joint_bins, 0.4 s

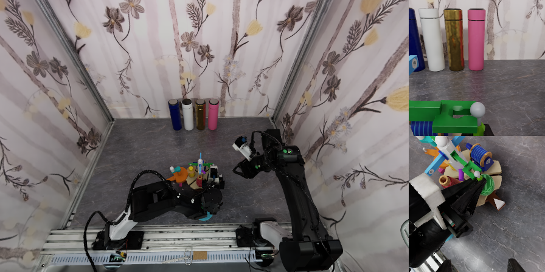R joints 1 64 72 -78 -31 -31, 210 -210 248, 28 53 -80, 65 -72 -24, 45. L joints -74 128 65 62 -73 -2, 275 -112 128, 100 -5 0, -5 -100 2, 10. Camera -141 -59 877, 64 -1 -77, -2 -100 0

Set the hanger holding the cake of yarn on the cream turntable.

128 128 128 128 128 128 116 129 126 122 134 130 131 0
